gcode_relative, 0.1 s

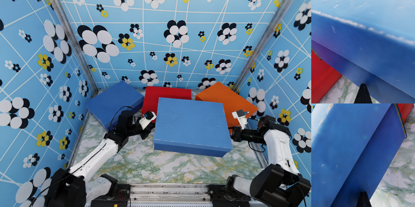R 245 -273 221, 45 75 -49, 44 -66 -61, 0. L 280 79 213, 42 -82 -38, -89 -45 -1, 0. Camera -118 73 885, 63 0 -77, 1 -100 0

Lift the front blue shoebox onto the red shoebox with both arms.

T1 G91 G1 X-0.3 Y0.1 Z0.3
T2 G91 G1 X0.8 Y0.4 Z-0.3 A0.2 B-0.1 C0.1 S0.0
